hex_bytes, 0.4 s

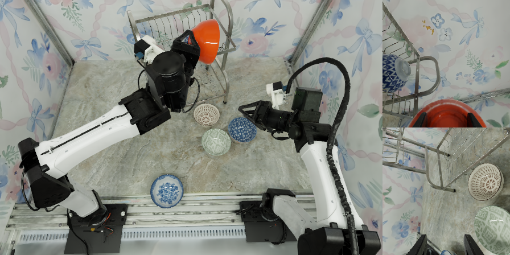R 176 585 380, -72 44 54, 56 83 6, 38. L -9 382 467, 15 -4 99, 26 -96 -8, 39. Camera 836, 1 88 48, 100 -1 0

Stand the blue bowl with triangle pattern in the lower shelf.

78A93781B81977449D9689308669B08C2822B19A10
